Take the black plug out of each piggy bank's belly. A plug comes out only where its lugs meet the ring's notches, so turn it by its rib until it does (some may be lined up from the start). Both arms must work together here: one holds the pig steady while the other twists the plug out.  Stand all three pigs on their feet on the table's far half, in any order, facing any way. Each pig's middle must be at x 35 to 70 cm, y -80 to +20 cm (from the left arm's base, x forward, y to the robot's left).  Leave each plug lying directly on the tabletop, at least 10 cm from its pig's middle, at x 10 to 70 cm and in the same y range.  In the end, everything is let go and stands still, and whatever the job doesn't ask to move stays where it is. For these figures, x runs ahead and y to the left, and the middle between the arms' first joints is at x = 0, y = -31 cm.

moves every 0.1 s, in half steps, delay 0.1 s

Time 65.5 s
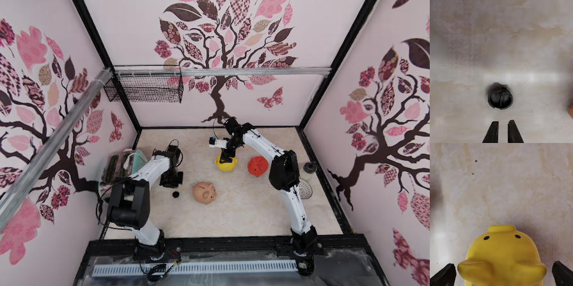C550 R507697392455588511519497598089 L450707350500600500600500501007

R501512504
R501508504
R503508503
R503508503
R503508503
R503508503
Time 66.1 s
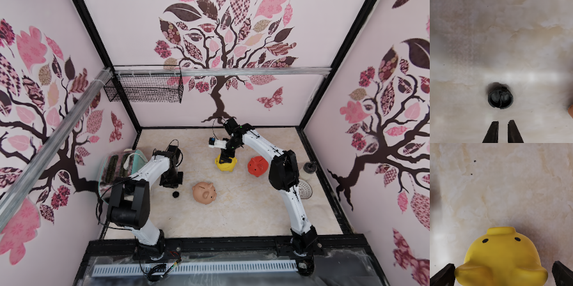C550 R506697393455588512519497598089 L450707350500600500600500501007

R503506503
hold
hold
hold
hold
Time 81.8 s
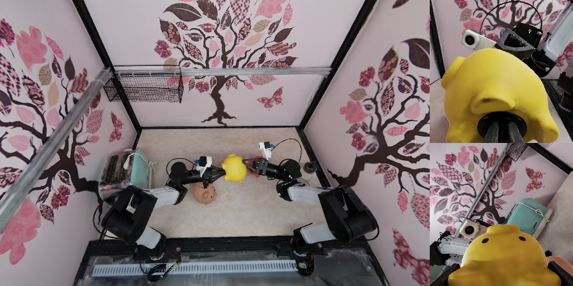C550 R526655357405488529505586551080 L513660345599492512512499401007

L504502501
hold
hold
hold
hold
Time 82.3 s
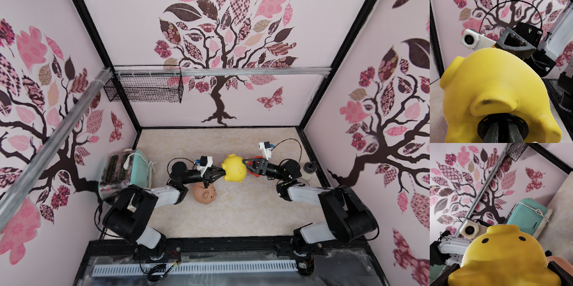C550 R526655357405488529505586551080 L513660345599492511511499401007

hold
L500500500500500500493
L500500500500500500493
hold
hold
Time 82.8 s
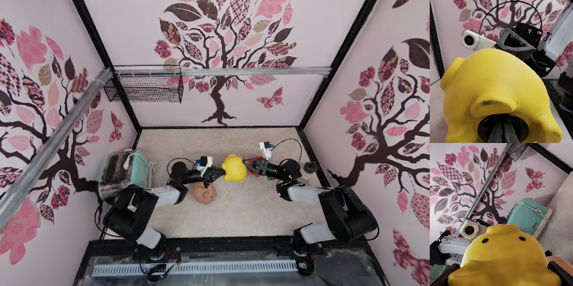C550 R526655357405488529505586551080 L513660345599492511511499401001

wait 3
L500502500536498504500
L500502500572494508500
L500500500601492511500
L498502500616490513500
L498502500625490514500
L500502498629490515500
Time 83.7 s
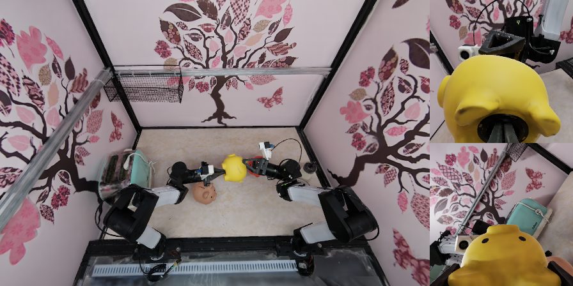C550 R526655357405488530505586551080 L513660345599492511513544411001

L489502498610492513500
L481502496589492510500
L481502496557496507500
L476502495545496506500
L472504494538496505500
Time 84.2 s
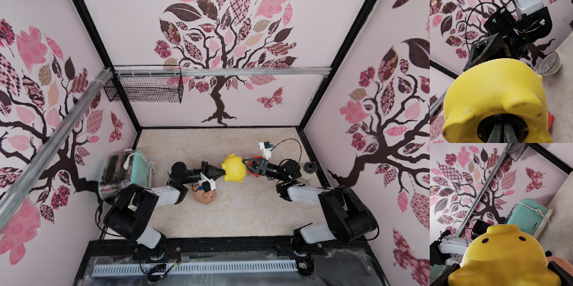C550 R526655357405487529505586551080 L513662344599492510511586450001

L468504495536496504500
L466504496534496504500
R504500501 L464504496534494504500
R507500503 L462504497534494504500
R508498506 L466504496523494503500
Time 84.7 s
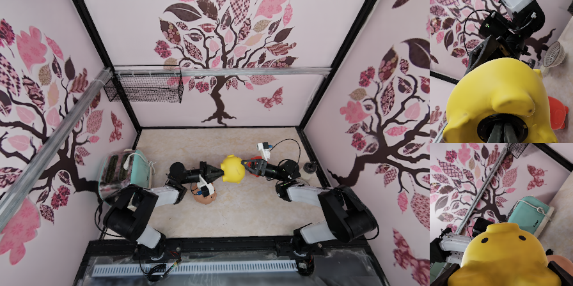C550 R525655356405488527504586552080 L512662344599492508510595470001

R511498510 L471506499513496503500
R508498508 L483504496
L490506492
L490506494
L490504494
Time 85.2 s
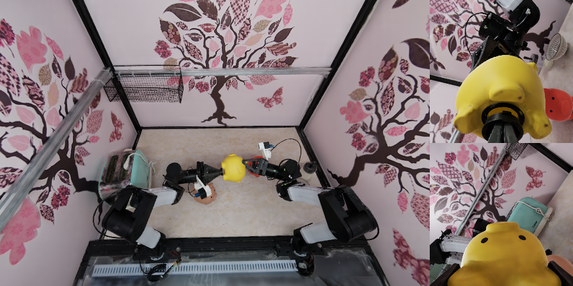C550 R526655357405488529504586551080 L509662344599492509509597479001

L491506496
L495506497
L498508499
L500506500
L500504500
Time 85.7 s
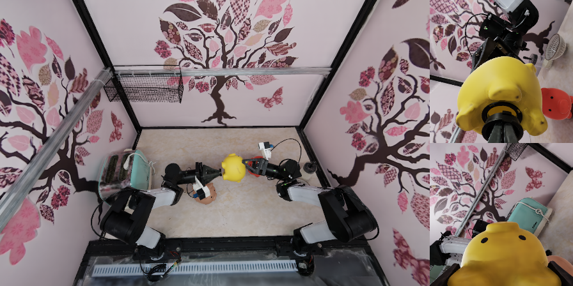C550 R526655357405488529505586551080 L507662344599493509509597479001

hold
hold
hold
hold
L490500500
L479502499
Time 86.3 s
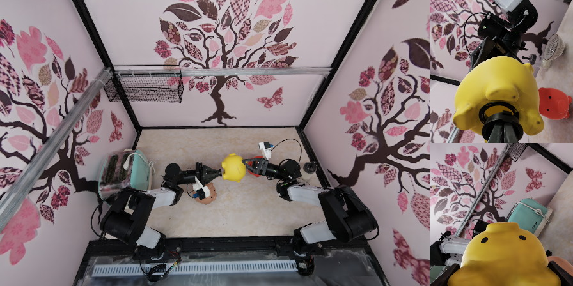C550 R526655357405488529505586551080 L507663344599493509509597478001

R499502502500500498490 L471506501492494500500
R499504504499500496490 L471508499485490499500
R496506511498502492490 L472512503477484499500
R495508515499502488490 L471520509467478502500
R491506521501502485490 L470530520460470503500
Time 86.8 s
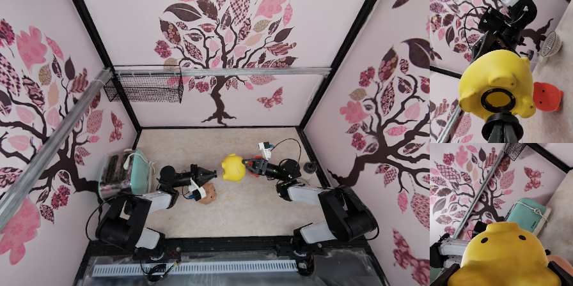C550 R526656357405490530506586550080 L502664343599495515510595471001

R490498525505502485490 L469536524456464504500
R486496528504504483490 L467544526452462505500
R485498530503504479490 L466552529450460506500
R483502533503504477490 L464556529448460506500
R481504531502504475490 L463558527448458506500
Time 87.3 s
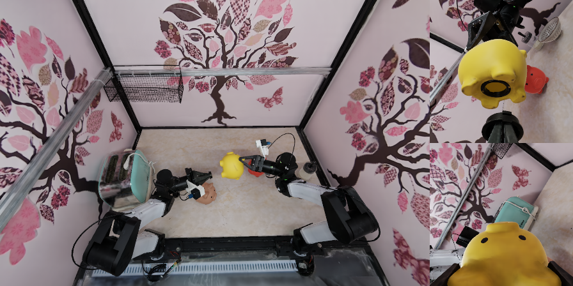C550 R524658363405499532516586549080 L496669345594503534515586452001

R479510532501504471490 L463556525448458508500
R478514530501504469490 L460558522448458508500
R479516532500502467490 L460560520449460510500
R479522532498502466490 L459562516449460510500
R479528534497502462490 L456560515449460510500
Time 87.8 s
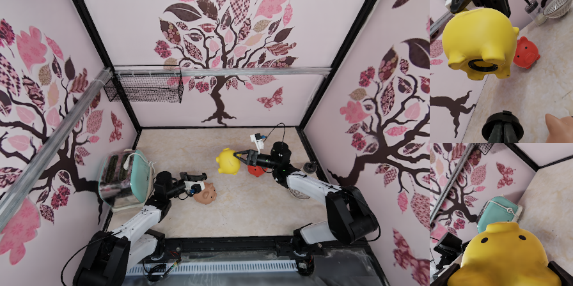C550 R520659370408515536533580550080 L489678348582521554527569432001

R479534532495502460490 L456552513451460510500
R480534529494500458490 L455544511453460509500
R482532527496500456490 L453534511455460509500
R484532526495498454490 L455528509457460508500
R485532524495498454490 L454526505457460510500
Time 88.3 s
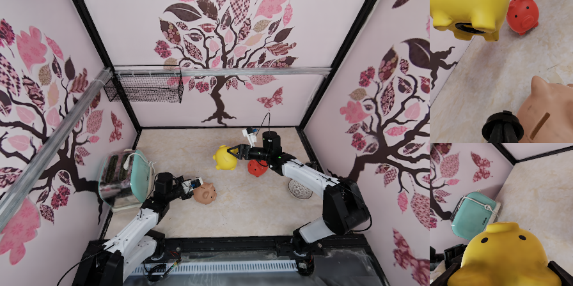C550 R517663377414534539551572548080 L482687349568541561539550423001

R489534523495496454490 L453526501457460510500
R490534519493496452490 L454524499457460510500
R492534518493494452490 L455524494457460510500
R492532516493494452490 L457524492459460510500
R495534514493494452490 L460526489457462510500
